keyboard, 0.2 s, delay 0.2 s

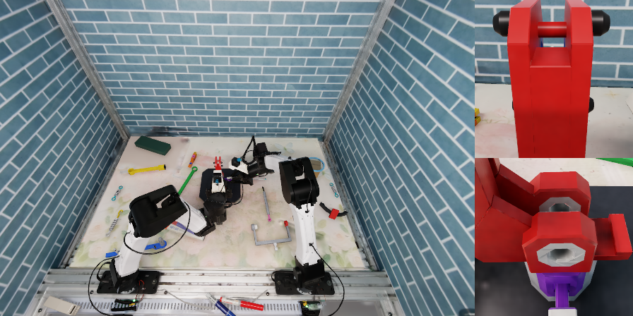R -14 810 567, -86 51 -6, -6 2 100, 23. L -69 731 525, -5 -1 100, 100 -1 5, 22. Camera 861, 1 76 65, 100 -1 0

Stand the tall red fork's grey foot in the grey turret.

R> d19 f2 w1 q1 l2 z7 L> d1 f1 s2 z15
